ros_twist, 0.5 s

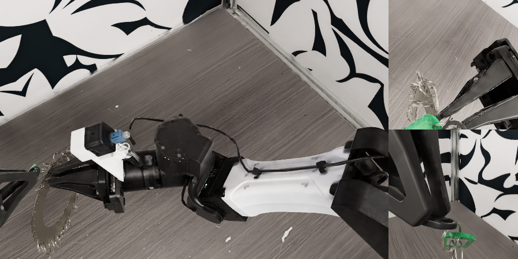R 430 20 239, 50 87 5, 87 -50 -1, 12. L 431 60 282, 20 -80 -56, -80 -47 38, 17. Camera 136 -4 753, 41 -30 -86, -59 -81 0

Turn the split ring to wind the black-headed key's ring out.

right_twist: {linear: {x: 0.000, y: 0.000, z: 0.000}, angular: {x: 0.00, y: 0.00, z: 0.00}}
right_gripper: {position: 0.012}
left_twist: {linear: {x: 0.000, y: 0.000, z: 0.000}, angular: {x: 0.00, y: 0.00, z: 0.00}}
left_gripper: {position: 0.013}
